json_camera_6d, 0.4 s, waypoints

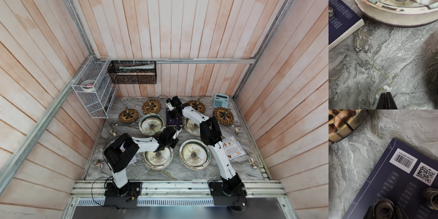R 58 42 1093, -26 21 94, 85 -40 33, 23. L 79 205 948, 49 5 87, 73 53 -44, 0. Camera 907, -2 -64 -77
{"right": {"position": [0.058, 0.042, 1.093], "rotation": [-0.447, -0.892, 0.070, 0.855, -0.402, 0.328], "gripper": 0.023}, "left": {"position": [0.079, 0.205, 0.948], "rotation": [0.487, -0.846, -0.219, 0.726, 0.531, -0.438], "gripper": 0.000}}

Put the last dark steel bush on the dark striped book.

{"right": {"position": [0.058, 0.035, 1.101], "rotation": [-0.422, -0.906, 0.032, 0.867, -0.393, 0.308], "gripper": 0.000}, "left": {"position": [0.069, 0.164, 0.927], "rotation": [0.390, -0.868, -0.308, 0.761, 0.492, -0.423], "gripper": 0.000}}
